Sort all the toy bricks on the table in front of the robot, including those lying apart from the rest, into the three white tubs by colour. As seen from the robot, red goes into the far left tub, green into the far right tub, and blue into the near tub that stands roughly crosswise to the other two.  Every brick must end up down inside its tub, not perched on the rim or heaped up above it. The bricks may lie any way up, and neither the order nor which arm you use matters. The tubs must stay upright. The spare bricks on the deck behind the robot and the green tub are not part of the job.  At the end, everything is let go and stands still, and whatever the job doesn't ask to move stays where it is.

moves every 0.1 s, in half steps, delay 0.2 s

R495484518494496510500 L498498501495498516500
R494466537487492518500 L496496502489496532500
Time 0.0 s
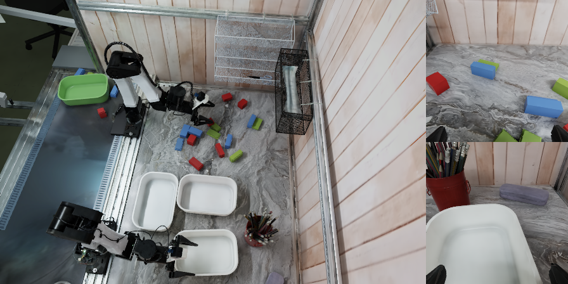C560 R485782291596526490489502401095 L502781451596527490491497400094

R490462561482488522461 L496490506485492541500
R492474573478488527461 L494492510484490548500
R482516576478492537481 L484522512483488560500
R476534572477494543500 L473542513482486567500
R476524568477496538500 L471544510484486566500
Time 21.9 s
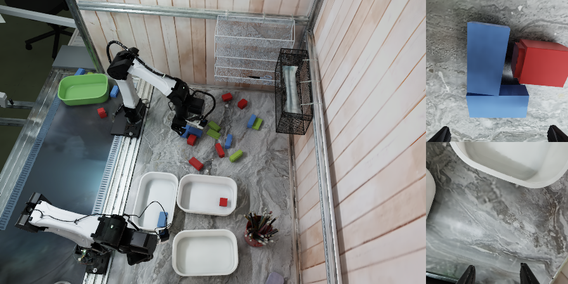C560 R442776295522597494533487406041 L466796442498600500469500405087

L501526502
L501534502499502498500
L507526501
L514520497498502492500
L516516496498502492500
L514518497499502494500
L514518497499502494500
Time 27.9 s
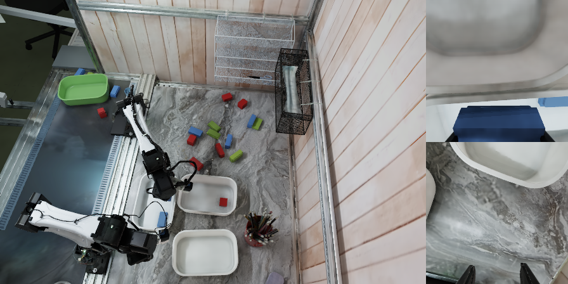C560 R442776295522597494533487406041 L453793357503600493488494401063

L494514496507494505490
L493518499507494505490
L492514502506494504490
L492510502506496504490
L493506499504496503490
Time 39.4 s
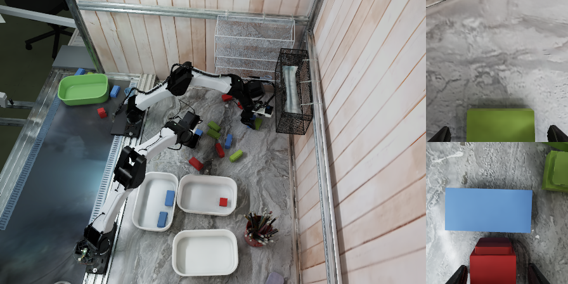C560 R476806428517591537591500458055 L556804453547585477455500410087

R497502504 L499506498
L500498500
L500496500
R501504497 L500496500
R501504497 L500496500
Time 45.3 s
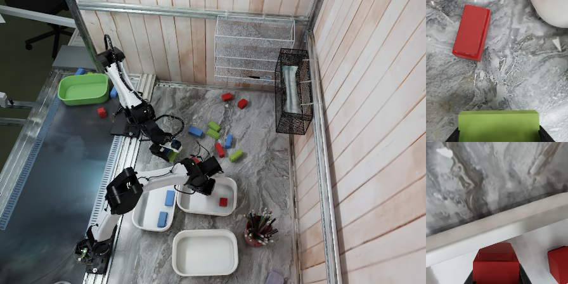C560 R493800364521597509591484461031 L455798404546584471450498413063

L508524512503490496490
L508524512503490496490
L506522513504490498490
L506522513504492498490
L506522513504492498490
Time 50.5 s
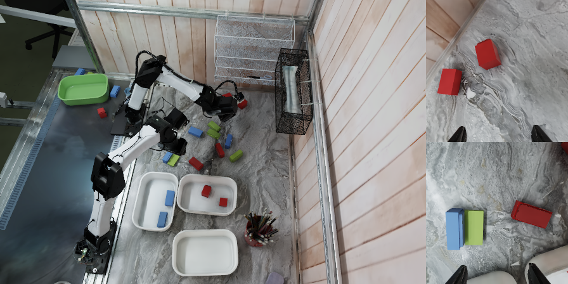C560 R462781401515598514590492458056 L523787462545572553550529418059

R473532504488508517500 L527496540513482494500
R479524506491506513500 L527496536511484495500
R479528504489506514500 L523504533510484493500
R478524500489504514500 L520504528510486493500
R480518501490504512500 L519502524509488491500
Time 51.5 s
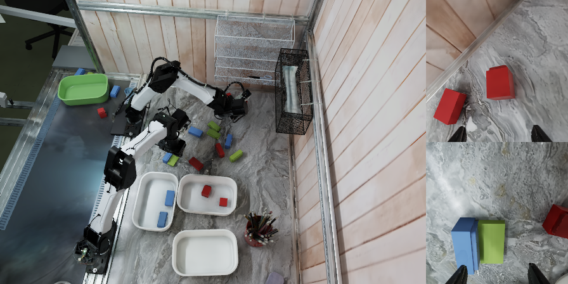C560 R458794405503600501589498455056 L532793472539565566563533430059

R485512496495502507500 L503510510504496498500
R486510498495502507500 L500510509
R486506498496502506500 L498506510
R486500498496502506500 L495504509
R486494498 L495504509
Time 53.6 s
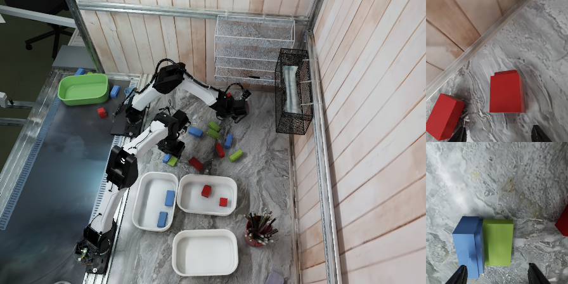C560 R456797404499600497588500453056 L532800478536563569567534434059

L528500506497504495500
L530496503496506493500
L531494505496506493500
L530496503496506493500
L530498503496506493500
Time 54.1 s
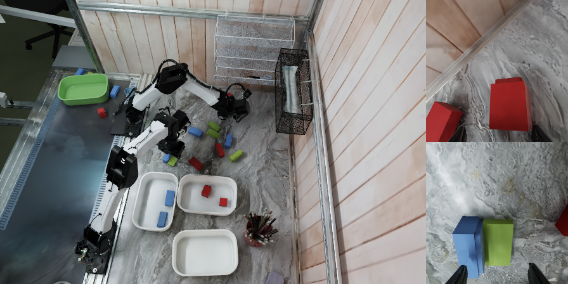C560 R456797404499600497588500453056 L534803481535562570567535435059

L530500501496506493500
L528496497496506493500
L527492496495506494500
L523492493495506494500
L523492493495506494500
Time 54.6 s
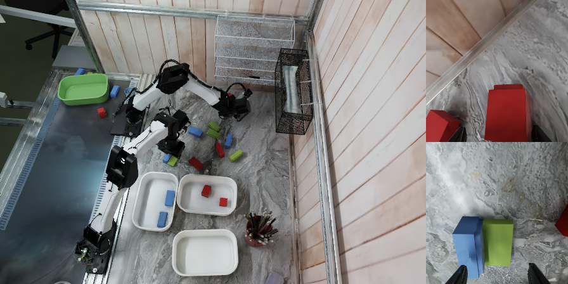C560 R456797404499600498588500453056 L535804483535562571568535435059

L522492491496506496500
L522492491496506496500
L519492493496506496500
L513494494496504496500
L505498497
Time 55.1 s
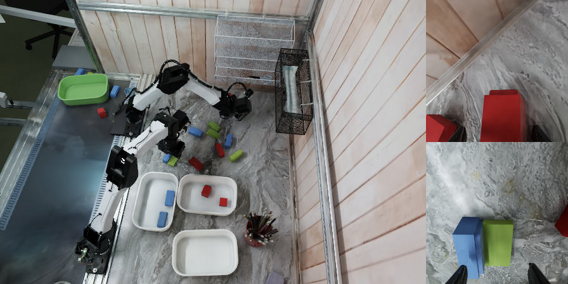C560 R456797404499600498588500453056 L537804483537562569567534434059

L502496499
hold
hold
hold
hold
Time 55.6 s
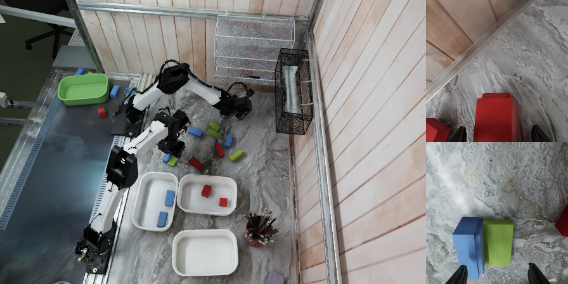C560 R456797404499600498588500453056 L538804482538563568567532433059

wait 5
L498498501502500499460
L498498501502500499460
L498496501502500499477
L498496501501500502481
L497496499501500502481
L497498499501500502481
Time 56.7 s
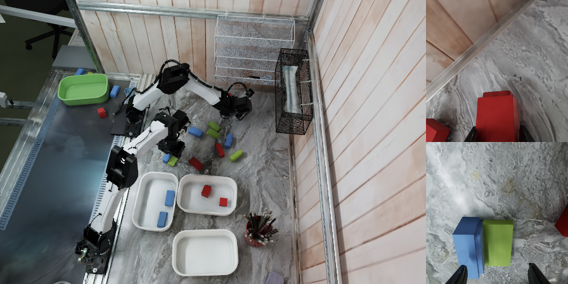C560 R456797404499600498588500453056 L538804482539562568567532433036

L497496499
L497496499
hold
hold
hold
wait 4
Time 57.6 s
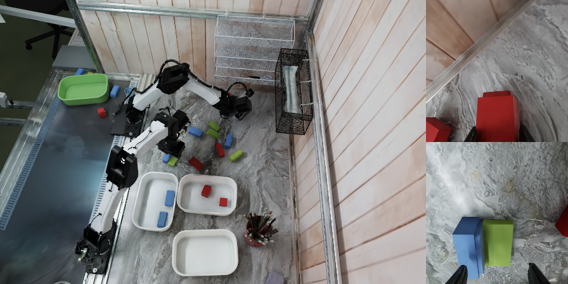C560 R456797404499600498588500453056 L537804482538563568567532433036

R500466496508500494500 L502460499
R500430491515500490500 L500422496
R499408476520500486500 L501392484497506495490
R505392471523502480500 L503376474495512489490
R504410454520502481500 L497392459491516491490
R507434443515502481500 L494420443488520495490
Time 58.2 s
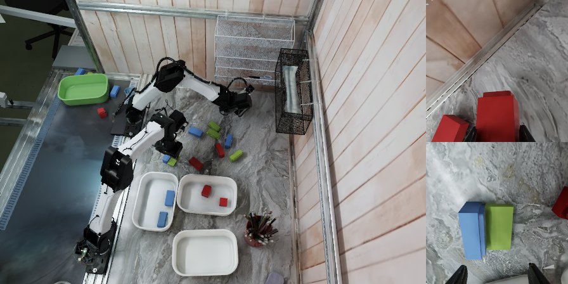C560 R453791401501600501588500453056 L536794482538563568566533433036

R509458433510504484500 L489450428487522500490
R510468430507504483500 L483466421487522504490
R511470432507504483500 L478476415485522505490
R512470429507502483500 L474482412483520506490
R511472428507502483500 L473488410481518507490
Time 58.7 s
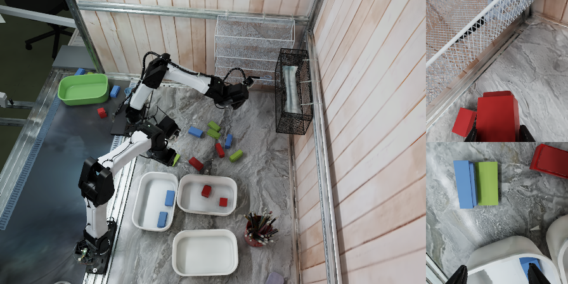C560 R450780386507599507587497451056 L535775472549563561560526425036

R510476426505502484500 L475492410479516508490
R508480427504502485500 L474496408479516508490
R508484427502502486500 L478492406477514507490
R507488425503502487500 L479486403476514505490
R507490423501502488500 L481484402475514503490
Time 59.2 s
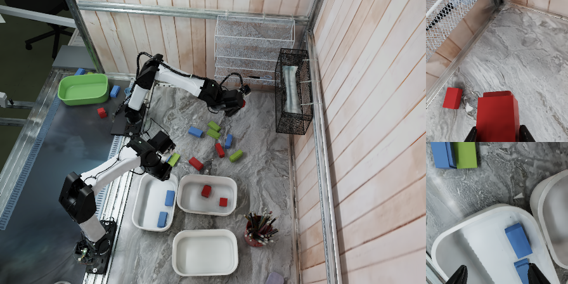C560 R449777370513599509585493448056 L529772456552570550549524416036

R506492421501502488500 L477490404476514505490
R504494422501500488500 L476494402475514508490
R504496422499500489500 L476498402475514508490
R504496422500500491500 L477500400475512508490
R506496430500498491500 L475504401476512510490
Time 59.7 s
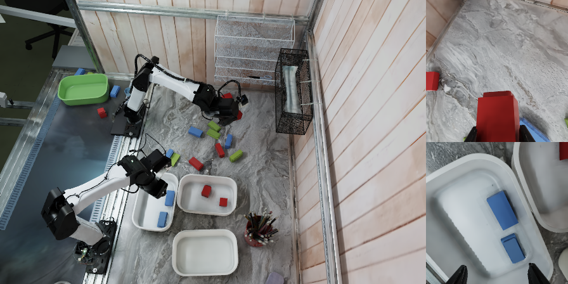C560 R447776352517598508583491445056 L524769438553576537538517409036

R503498434501498493500 L475506401476512510490
R503498447499496494500 L475512401476514510490
R502498454500496496500 L475520401478514513490
R501500466 L475522401478514513490
R500502469 L478522397478514513490
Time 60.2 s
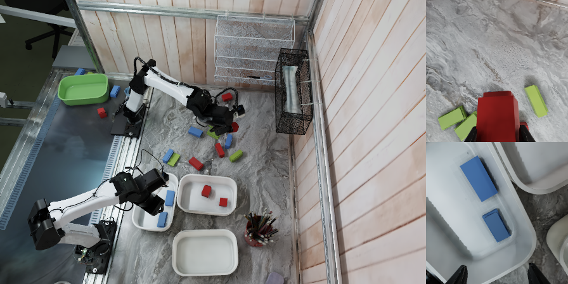C560 R446776337521598507581487443056 L519766421553581523528508404036

R498504479 L477530395478514515490
R498504483 L476538393479516517490
R498504487 L475538396479516517490
R501502493 L474534397478514515490
L474532394480514514490
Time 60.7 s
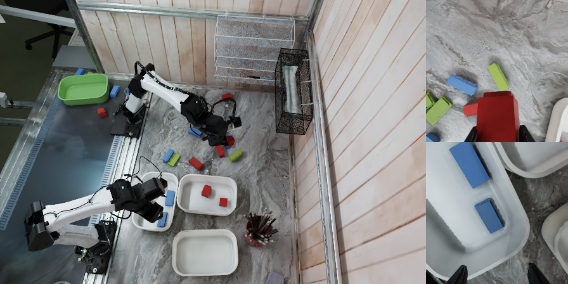C560 R445776331521597507581486443056 L513765403552585508517499402036

L476530393480514514490
L476532393480516514490
L474532394480516514490
L474532397480516514490
L474534393480516514490
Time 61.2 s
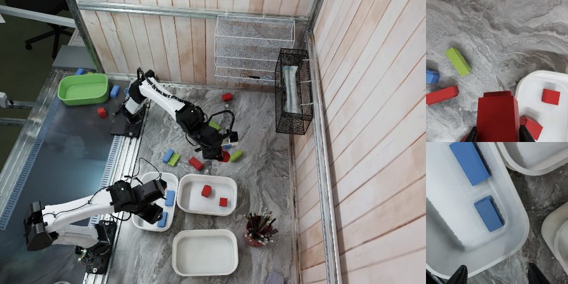C560 R445776331521597508582487444056 L508765385549587494507489401036

L472538393480516514490
L472542393483516515490
L474560402487516518490
L478576406489516519490
L477588418490514521490
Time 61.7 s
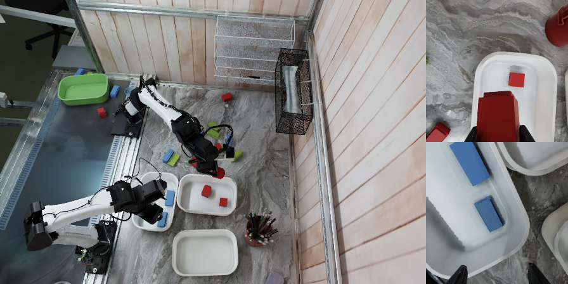C560 R445776331521597508582487444056 L503766368544588481496480402036

L481600431493514521490
L489598441493514521490
L494590447493514517490
L498570456493510512490
L499560462492510511490
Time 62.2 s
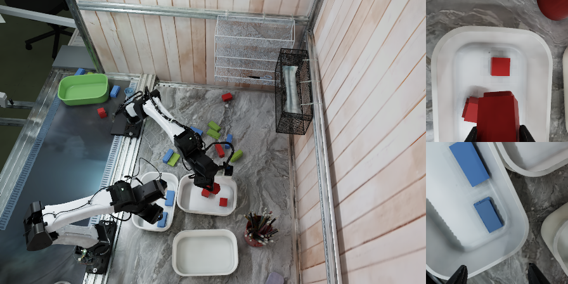C560 R445776331521597508582487444056 L499780358533592477491479403036

L501556466494510510490
L501558470494510510490
L500562473495510509490
L501558475495508509490
L500558478498506510490
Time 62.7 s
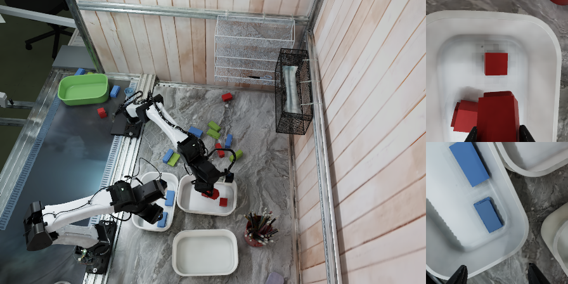C560 R445776331521597508582487444056 L498786356528593476488478403035

L497560481498506510490
L497560481500506509490
L498552483500504509490
L498552483500504509490
L500550482500504509490
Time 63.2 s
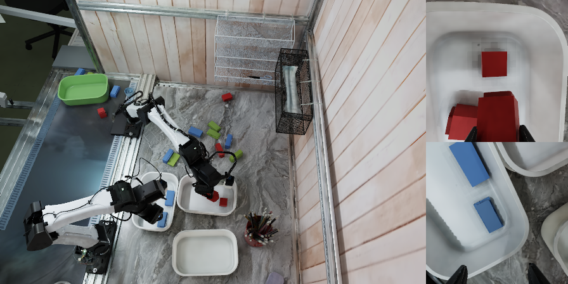C560 R445776331521597508582487444056 L498789355526593476487478403035

L498542483497504508490
L498534483496504506514
L497534486496504506511
L497534486496504506508
L497534486496504506500
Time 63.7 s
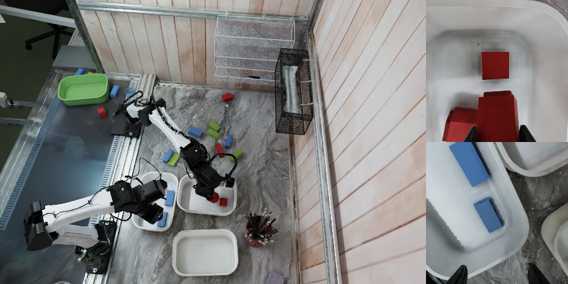C560 R445776331521597508582487444056 L498792355525594476487479403041

L496534488498502505500
L498530492
L498518496
L499506498
hold
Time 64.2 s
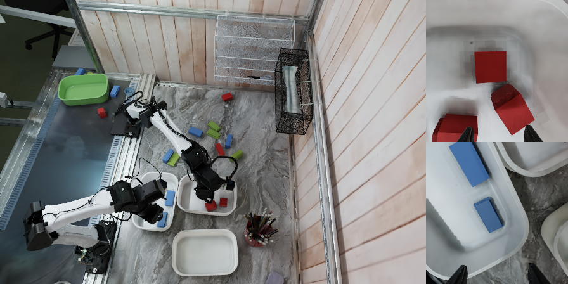C560 R445776331521597508582487444056 L498796353522594475486478404046

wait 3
L501468502496500496500
L501438502488500490500
L501424502486500489500
L501390506480492487500
L505364511473482486500
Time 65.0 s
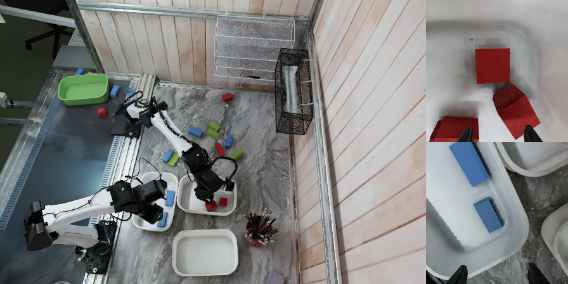C560 R445776331521597508582487444056 L497797354521595475486478403046

L506382513477482489500
R503496510503508501500 L502398530479478495540
R504490521503514501500 L499416547481474498540
R508490547506528504532 L491434572484470504524
R511488572510538502532 L492432578484468504500
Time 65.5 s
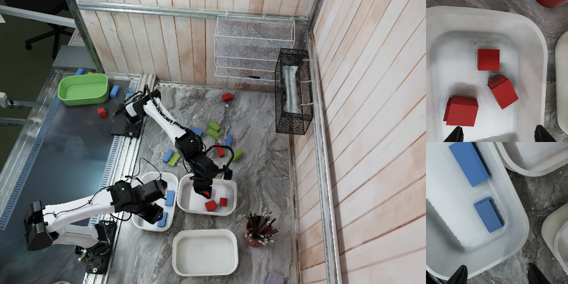C560 R445777331521598508581487443056 L496782357527591469492470405075

R512490583512546505517 L494436579484468504500
R514492582512554505500 L492446578485468505500
R518490582513558503500 L488460580488468508500
R519490584513560503500 L485468581491468509500
R518490585513560503500 L485468581491468509500
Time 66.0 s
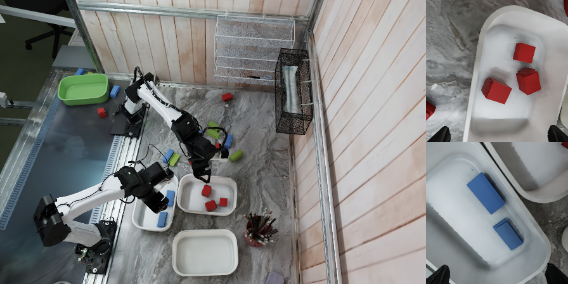C560 R447776346517598509570494429088 L493777374528592471512467406088

R520490586513560505500 L484470584491468509500
R518490585513558505500 L482470585493466508500
R518490585513558505500 L480472586493466508500
R513492585512558505500 L476476588495468509500
R511492586511556508500 L475478588496468511500
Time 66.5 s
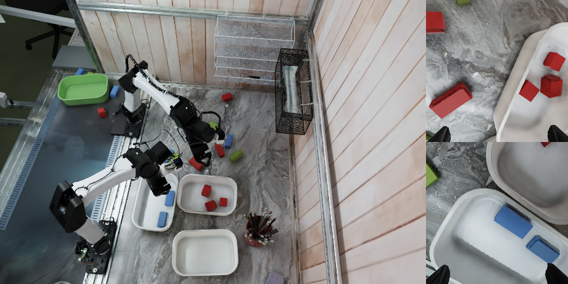C560 R450776363516598510545502411088 L491776391526593475532467411088

R510494582509556509500 L474480591499468512500
R509494581510556511500 L471482590499468512500
R503498579508556512500 L467486592499468512500
R502500580509556513500 L466488593502468513500
R501510578505554515500 L466488593502468513500
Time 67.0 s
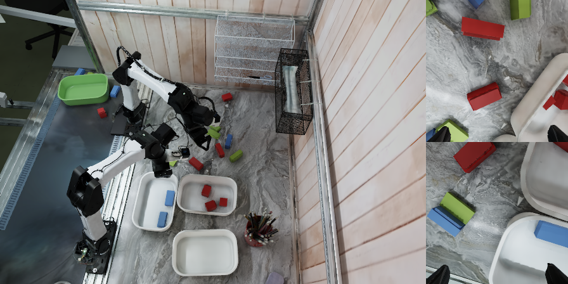C560 R454776382515598512515510402088 L488775408526594479551469420088

R499518574503554519500 L467490590502468513500
R496536564497554521500 L465498591504468513500
R492550555493554521500 L464506589505468515500
R486560536488550521500 L465524582507468519500
R484562521488548521500 L465536578508466521500
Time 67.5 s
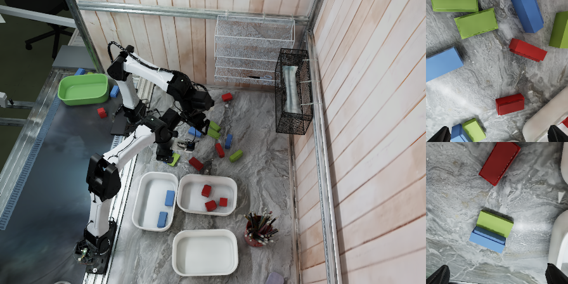C560 R457780399511599512483514402088 L485775426524596486568473432088

R485554505487542518500 L468554562510466524500
R487544500487534515500 L473558549511468526500
R487534497488528512500 L478560537511472526500
R487524495491520509500 L482548527510478520500
R488520493492512506500 L486540521509480518500
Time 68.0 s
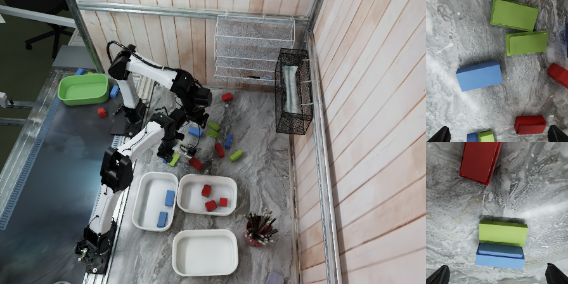C560 R457792404503600504458505409088 L481783437513599493582485445088

R488518493492508506500 L490532516509482513500
R490518494492504506500 L492530515509484513500
R490520494491502504500 L491526513508486512500
R490514494491502504500 L491520513507488510500
R490508494493502504500 L488520512507490510500
